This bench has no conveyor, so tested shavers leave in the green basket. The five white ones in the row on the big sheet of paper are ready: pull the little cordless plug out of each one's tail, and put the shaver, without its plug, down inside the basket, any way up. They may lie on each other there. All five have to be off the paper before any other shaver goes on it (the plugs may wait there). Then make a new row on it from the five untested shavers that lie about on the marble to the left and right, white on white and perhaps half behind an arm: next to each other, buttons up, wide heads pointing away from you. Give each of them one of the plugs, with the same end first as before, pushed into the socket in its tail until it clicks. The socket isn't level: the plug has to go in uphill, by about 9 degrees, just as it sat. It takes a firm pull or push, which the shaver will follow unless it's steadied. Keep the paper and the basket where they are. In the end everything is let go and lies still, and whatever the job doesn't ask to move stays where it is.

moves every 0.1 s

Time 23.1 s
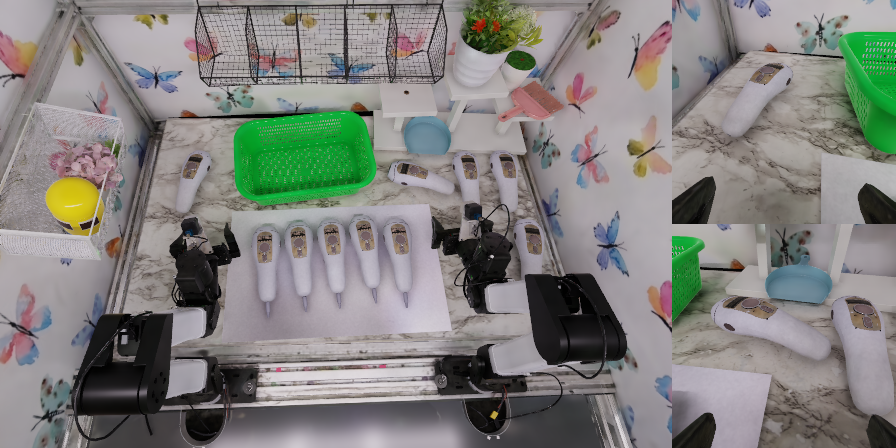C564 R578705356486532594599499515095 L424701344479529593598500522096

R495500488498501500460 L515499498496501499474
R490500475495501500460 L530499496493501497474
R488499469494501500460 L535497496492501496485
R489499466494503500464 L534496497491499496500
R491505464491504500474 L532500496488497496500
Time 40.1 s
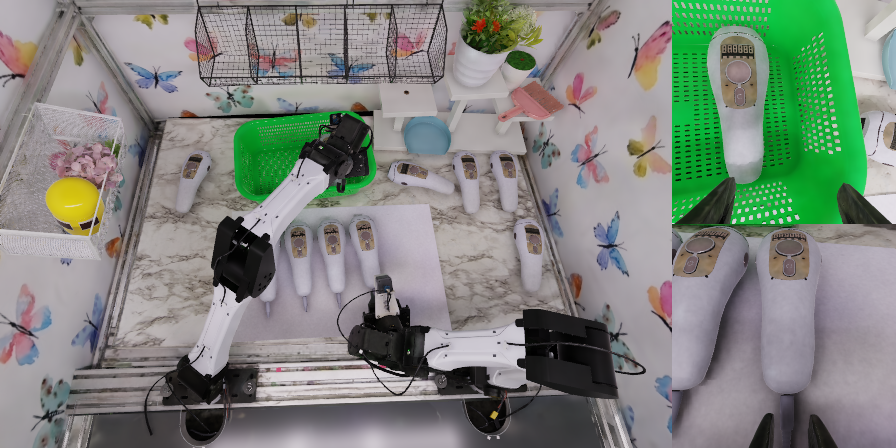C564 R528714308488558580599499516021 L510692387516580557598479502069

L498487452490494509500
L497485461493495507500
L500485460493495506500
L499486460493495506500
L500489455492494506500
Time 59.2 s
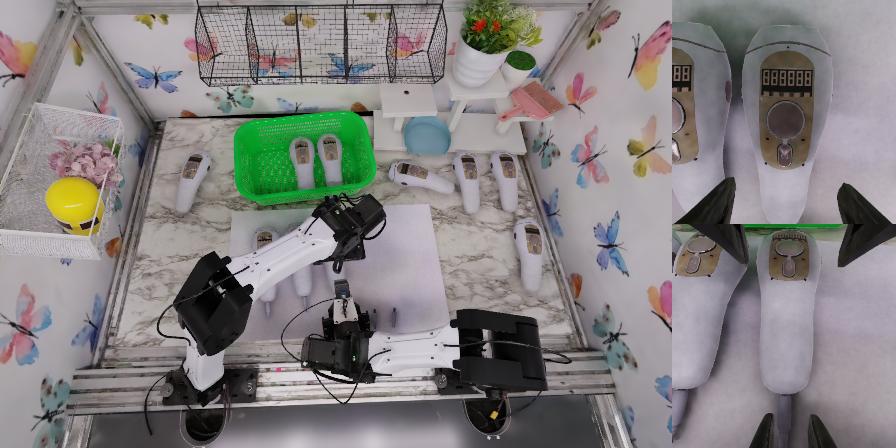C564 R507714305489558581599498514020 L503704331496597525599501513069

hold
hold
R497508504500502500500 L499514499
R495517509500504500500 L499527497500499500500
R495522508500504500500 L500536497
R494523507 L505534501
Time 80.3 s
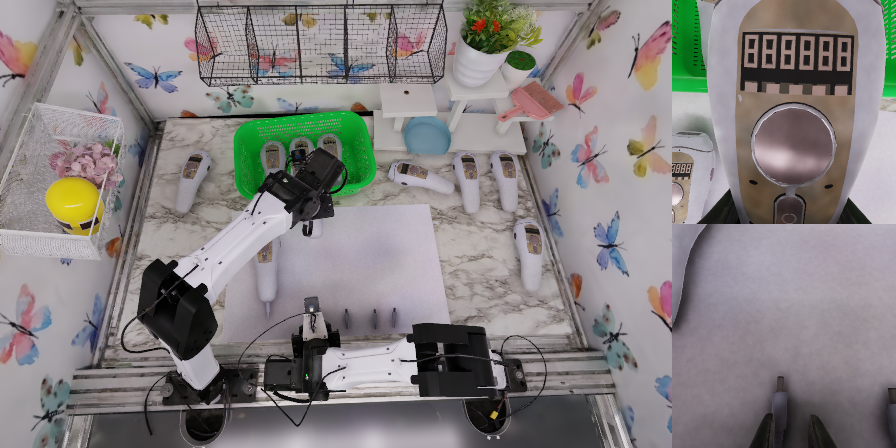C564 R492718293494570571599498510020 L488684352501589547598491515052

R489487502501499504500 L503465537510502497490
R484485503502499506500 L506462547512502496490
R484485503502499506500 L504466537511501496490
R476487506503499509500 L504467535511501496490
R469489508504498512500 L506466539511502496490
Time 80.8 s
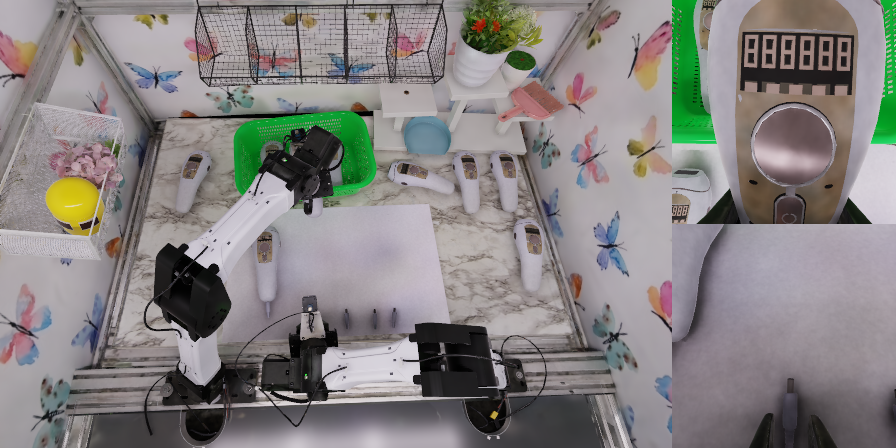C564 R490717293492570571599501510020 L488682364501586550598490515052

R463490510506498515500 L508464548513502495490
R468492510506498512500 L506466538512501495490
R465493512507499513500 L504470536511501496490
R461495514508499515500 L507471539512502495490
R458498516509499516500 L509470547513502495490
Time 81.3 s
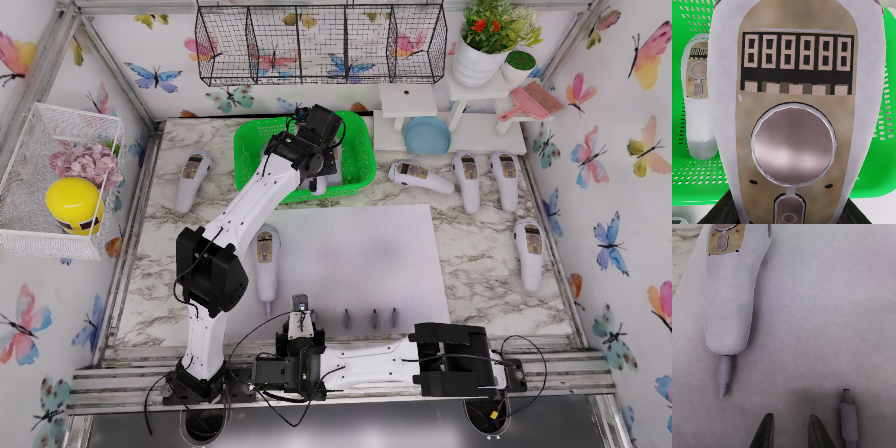C564 R480714293479566572598517513020 L490680379502583556598489514052

R453501519509500518500 L508477547513502496490
R449500520510501520500 L507482547513501496490
R455498518509501517500 L506482535511501497490
R468496514507501512500 L508488532511502497490
R481495511506501507500 L508491531511502497490
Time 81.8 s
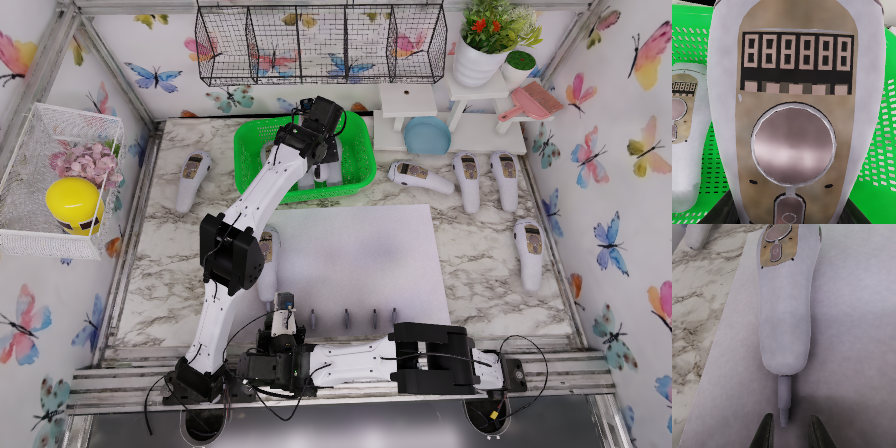C564 R466715296465557574592535516020 L491688394501581559599489513052

R488496510505502504500 L507487527511502497490
R492499510505502502500 L506492525510501498490
R493500510505502502500 L505497521510501498490
R494501509504502501500 L505497520510501498490
R495502508503502501500 L504505517508501499490
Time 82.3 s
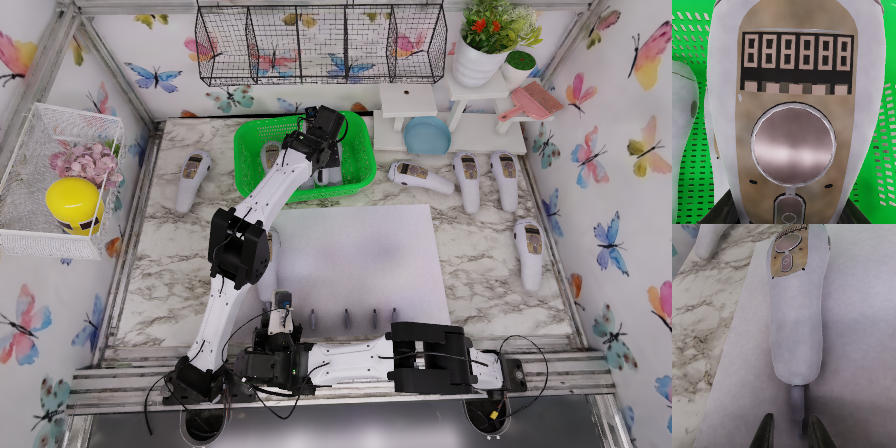C564 R464714298465554576591538516020 L492699398500581558599492511052

R497501505 L503512514506500500490
R499500502 L502510513506500500490
L502506511506500499490
L503499512508500498490
L503486513509500497490
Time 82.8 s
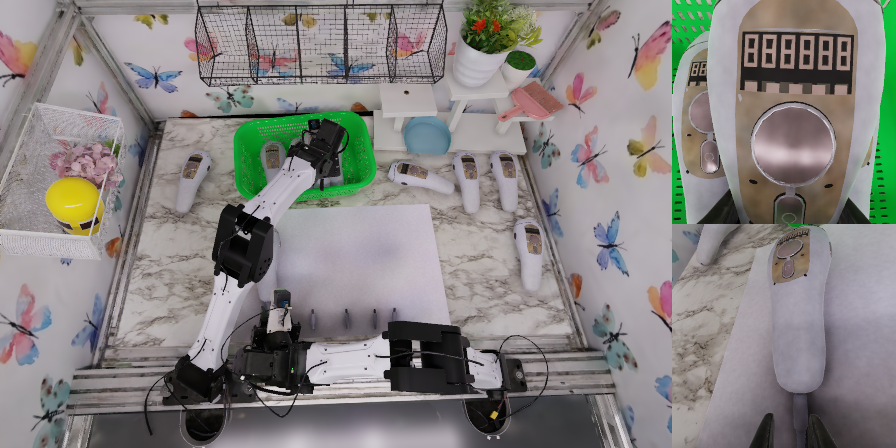C564 R463714299465553577591538515020 L492710399499582557599494511052

L501485510507500498490
L500485507505500498518
L499485507505500498518
L499485507505500498517
L498487504504500499500
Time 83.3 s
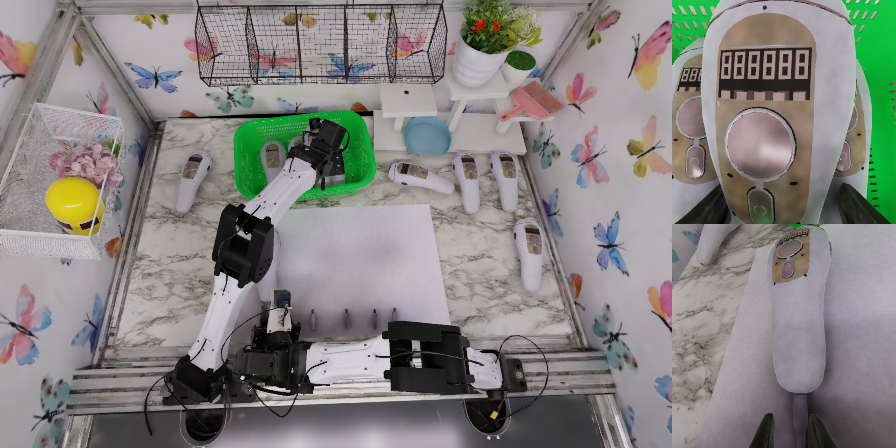C564 R463714299465553577591538515020 L493710400500580560599492511069

L497488504503500499500
L497488503
L497488503
L497478503
L496468502
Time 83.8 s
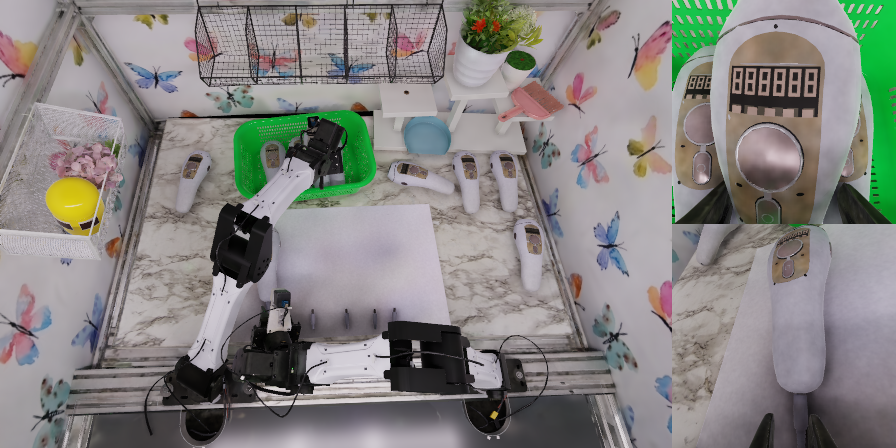C564 R463714299465553577591538515020 L492708401500579561599492511069

L497458498
L499451495
L496457483
L492464472497502500500
L485475461495502500500
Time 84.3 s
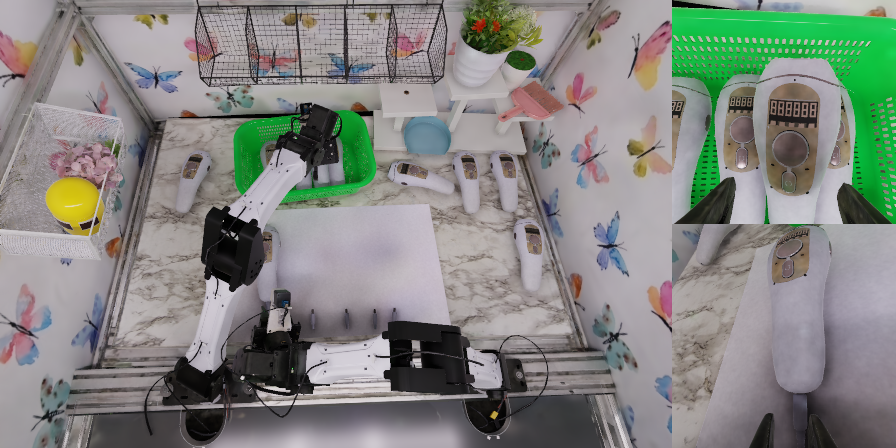C564 R463714299465553577591538515020 L489696400500578563599491511069

L482483458493503500500
L482490457493503500500
L486492458493504499500
L490493457493504499500
L492492456493504498500
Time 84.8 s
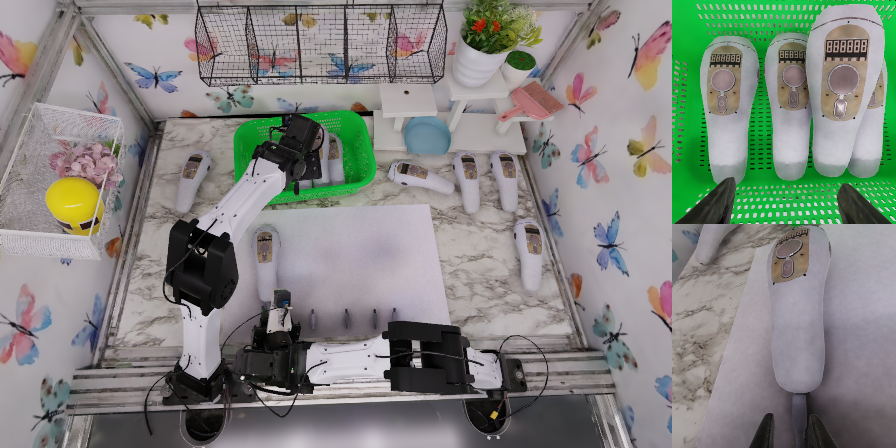C564 R463714299465553577591538515020 L478691382498583556599495511069

L498492469495503498500
L497496467493503498500
L495500463492502499500
L490505452489502500500
L494502462491502500500
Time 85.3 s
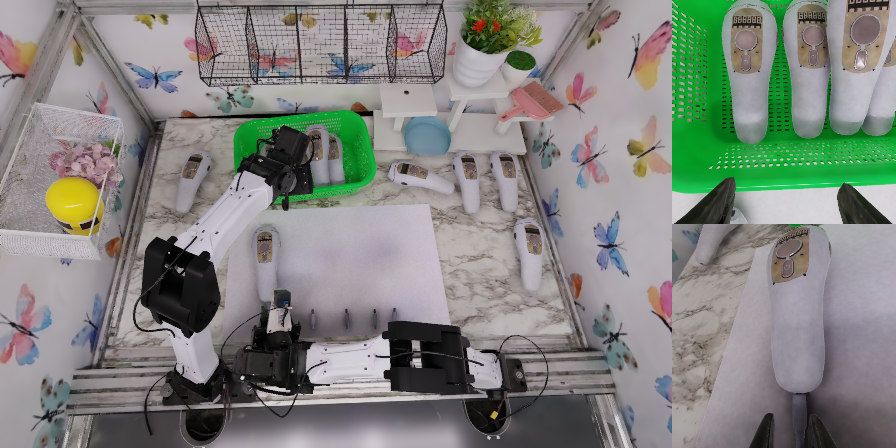C564 R463714299465553577591538515020 L474689371498586552599496510069

L496503463491502499500
L495508460490502499500
L492515450488502500500
L496510461490501499500
L497509463491501499500
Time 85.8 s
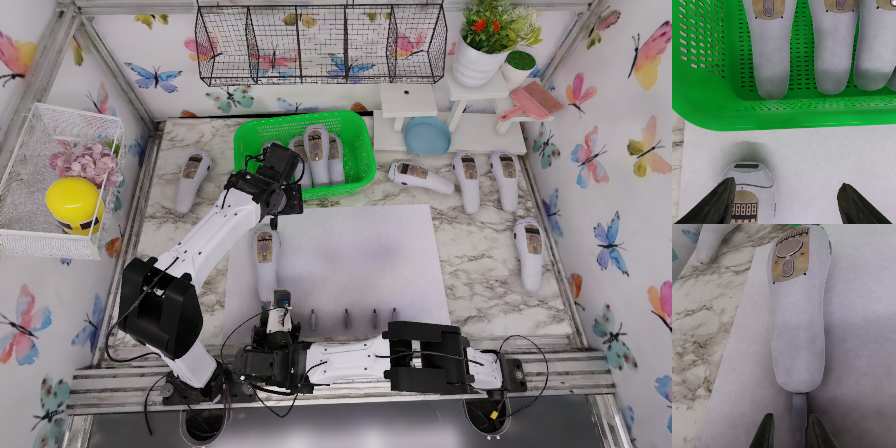C564 R463714299465553577591538515020 L469691357497589545600498510069

L496512462491501499500
L492518452488501499500
L497512463491501499500
L498511464491500498500
L497514462491500498500
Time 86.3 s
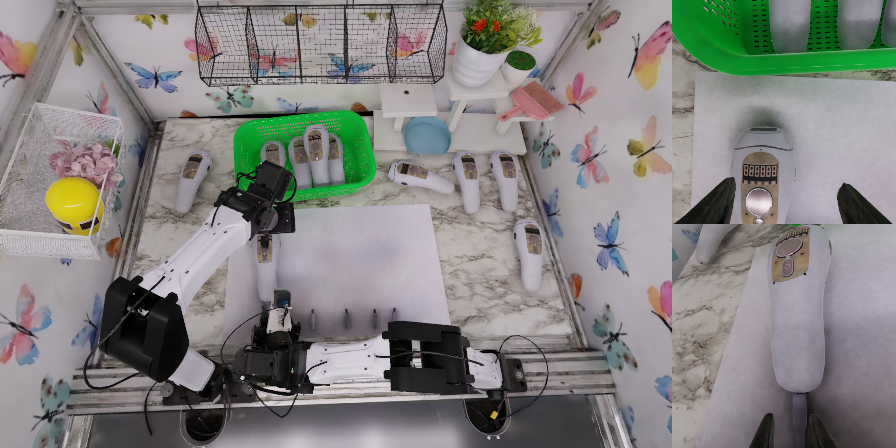C564 R463714299465553577591538515020 L464695347496592539600500509069

L495519456489500499500
L498514464491500499500
L501511470492500498500
L501511471492500498500
L500511471492501499500
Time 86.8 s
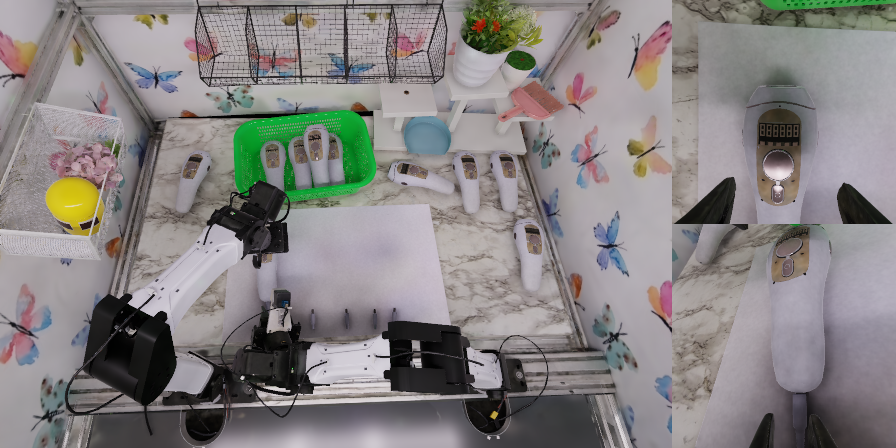C564 R463714299465553577591538515020 L460700335496595532599501510069

L501510474492501499500
L503508477493501499500
L503508479493500499500
L503507479493500499500
L503506480493500498500
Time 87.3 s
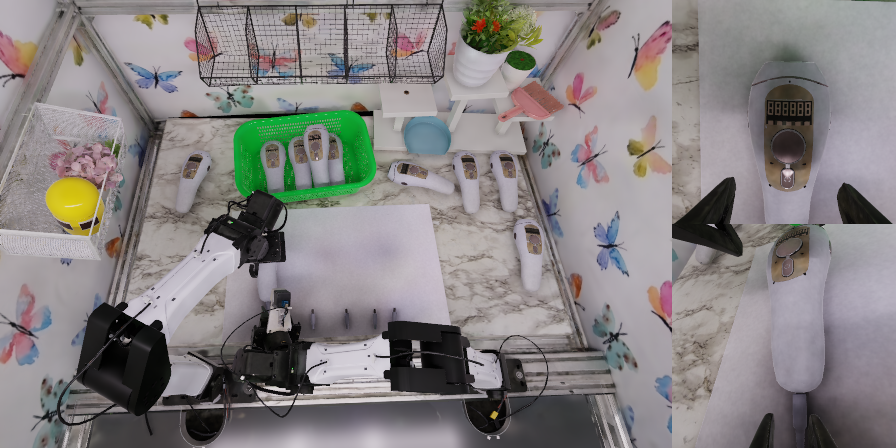C564 R463714299465553577591538515020 L459702331495595530600502510069

L503506480493500498500
L503507480493500499500
L503506483493500499500
L504504485494500499500
L504503487494500499500
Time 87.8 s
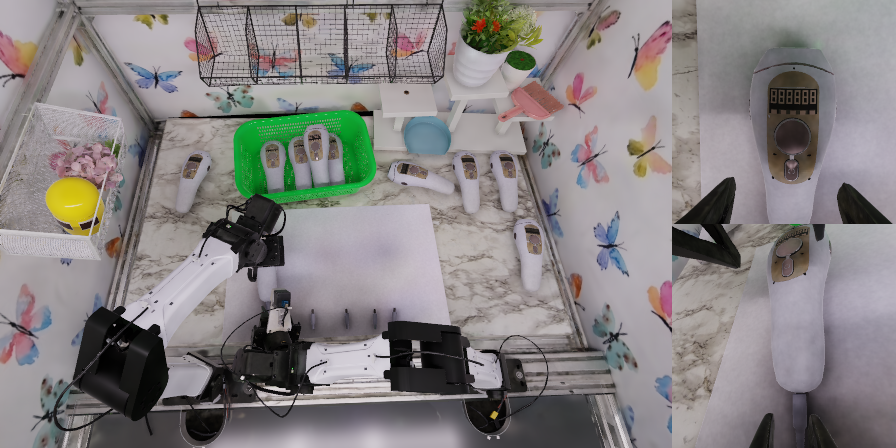C564 R463714299465553577591538515020 L459703328496596529600501510069

L504503487494500499500
L504503487494500499500
L504503487494500499500
L504503489495500499500
L503502492497500500500
L501501496
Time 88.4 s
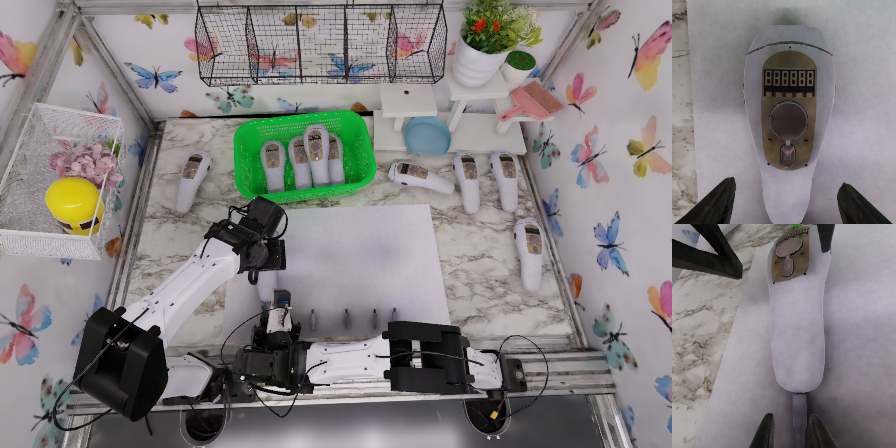C564 R463714299465553577591538515020 L460704325497597525600501510069

hold
hold
hold
hold
R498507504500500501500 L500512500
R497512507500501503500 L500521500500499500500
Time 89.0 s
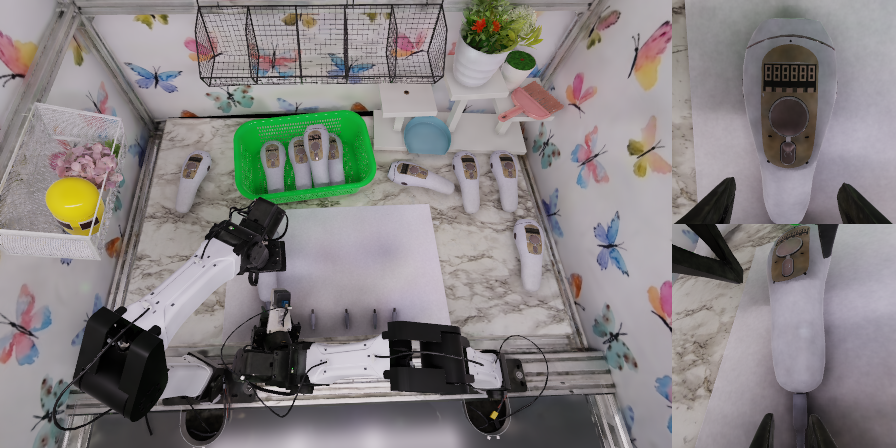C564 R463715299465553577591538515020 L460705324496597523600501510069

R497515509500501503500 L500525500
R498515508 L502523504
R499511505 L504520507
R498507502 L504519507502499499500
R499506501 L504516507
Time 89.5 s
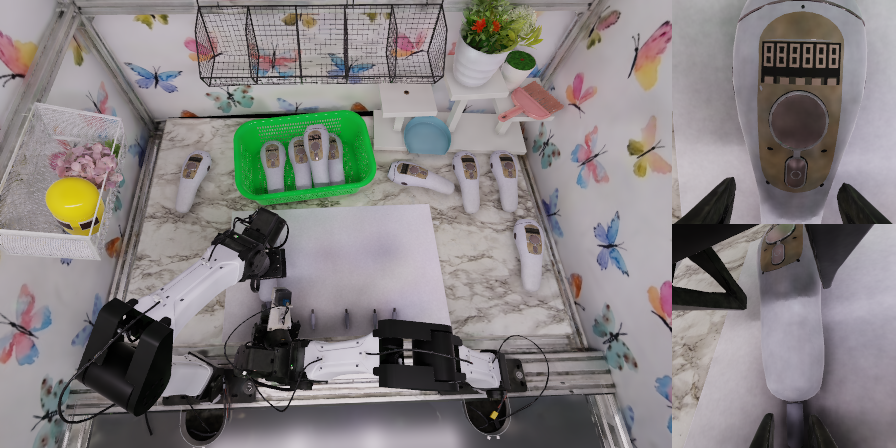C564 R462719301465552578590540514020 L459713323496597523599501511069

R500506502 L503514506
R501506501 L503513505
R501505501 L503513504
R501504502 L502513504
R501504502 L502512504
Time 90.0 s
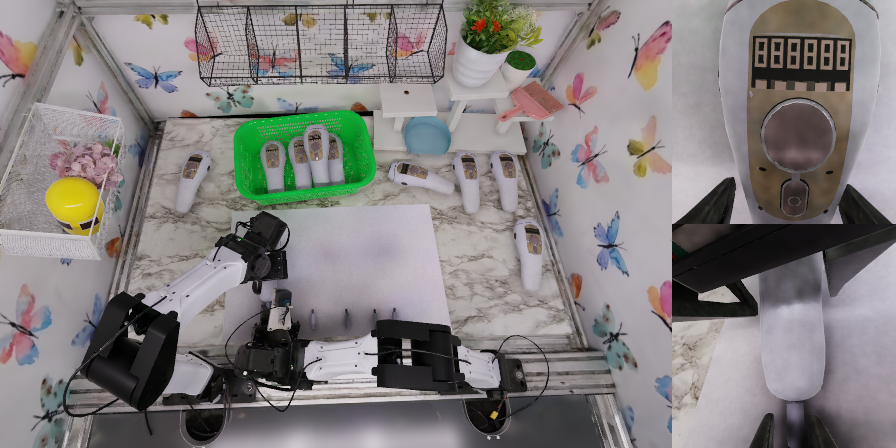C564 R462720301464552578590541514020 L459717323497597524599501512069

R501503501 L502509504501500500492
R501503501 L502507504501500500492
R501502501 L501505503500500500495
L501505502
L501505502
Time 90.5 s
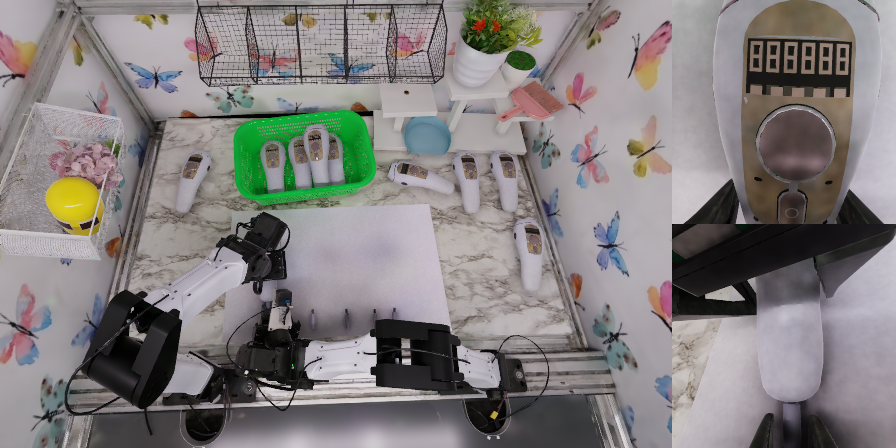C564 R462720301464552577590541514020 L460717324497597524599500512062

L501505502
R500500500500500500479 L501504501500500501460
R500500500500500500479 L501501502501500500460
R500500500500500501492 L500500501501500500460
R500500500500500501492 L500500501501500500460
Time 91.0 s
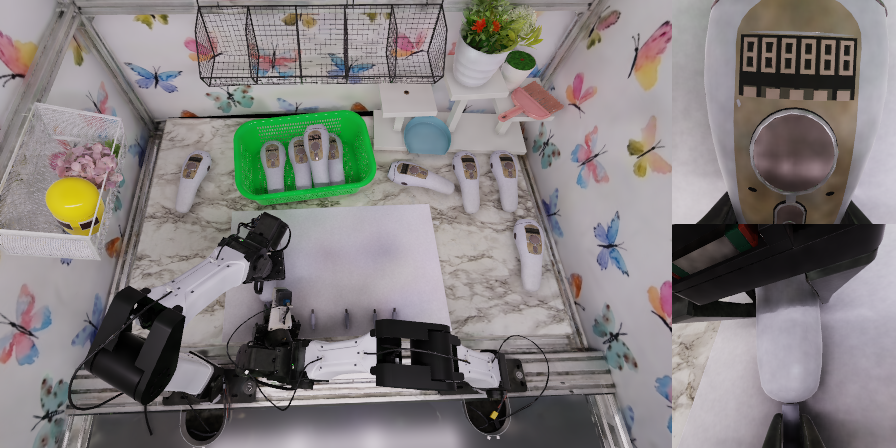C564 R462720301464552578590541515009 L460719324497597523599501512053

R500500500500500500492 L500500501501500500460
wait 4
R501501494 L500500503
R501502490 L500500505
R501502489 L500500505
R502502488 L500499505
R502502486 L500500505
R502502483 L500500505
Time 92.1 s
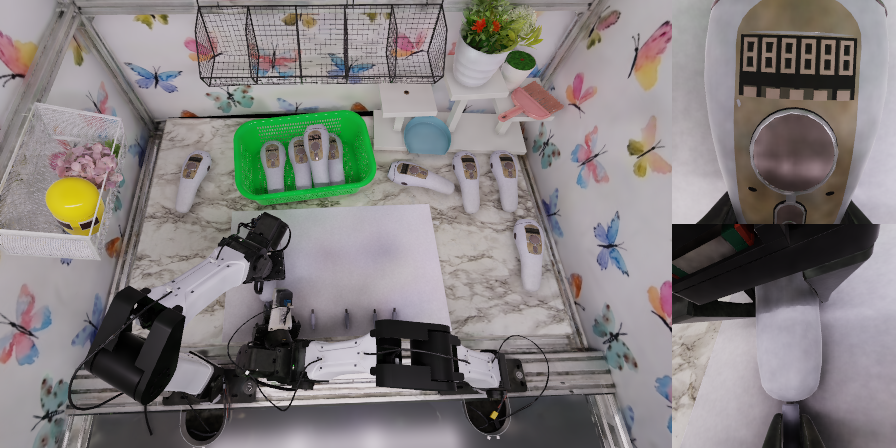C564 R462720301464552578590542514009 L460719324497597524599501512053

R503502480 L500500505
R503501478 L500500505
R502501478 L500500505
R502500487 L500500505
R502499495 L501499504
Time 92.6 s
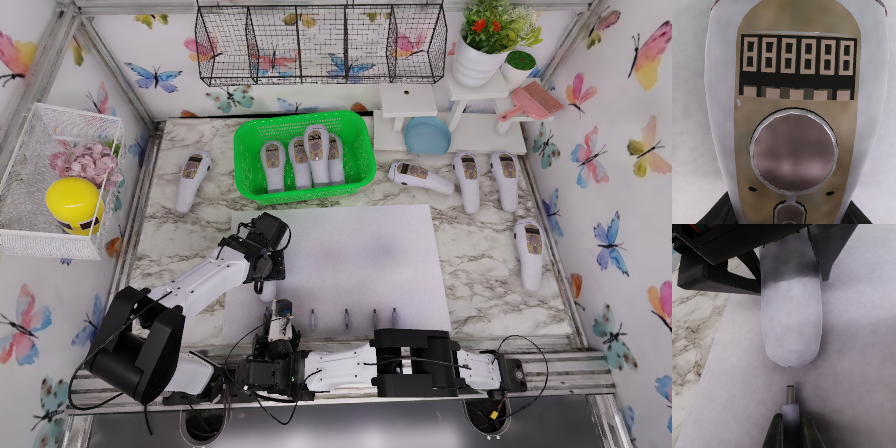C564 R462721295463552577590541515009 L460719324497597524599501512053

R502499497 L501500504
R502499497 L501500504
R502500497 L501499504
R502499497 L501499504
R501499498 L501500504
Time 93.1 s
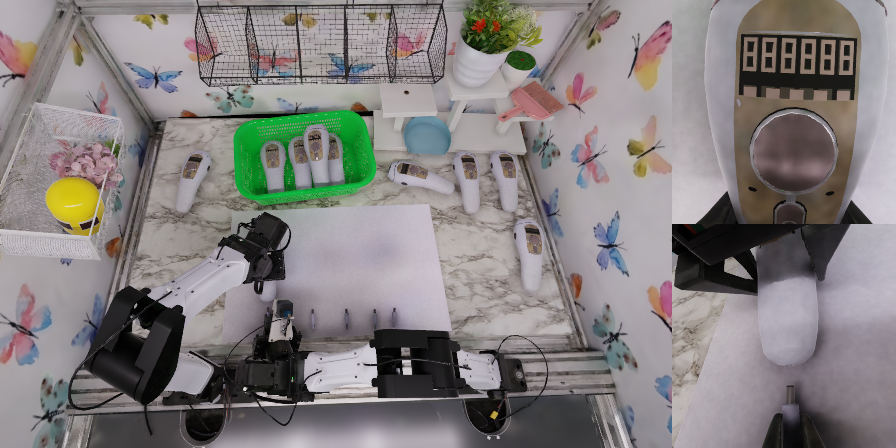C564 R463721295465552578590540514009 L460719324497597524599501512053

L501500504
L501499504
L501499504
L501500504
L501500504
L501499504
L501499504
L501500504
L501500504
R501497498500499499491 L505486508503501499490
R504495496500499496491 L510472513506500498490
R505495495500499496491 L511468514507500498490
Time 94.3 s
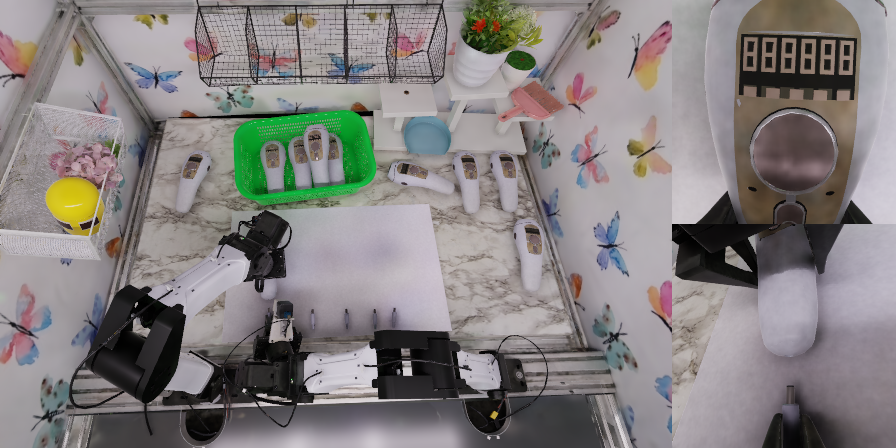C564 R463721295465552578591539514009 L460718325497597524599500512053

R509495495501498493491 L510456509509500498490
R511495497501498492491 L508450501509499499490
R510495498500498493491 L504455496508499499490
R512495498500498491492 L504450498510497499490
R514495498500497489491 L504448498510497500490
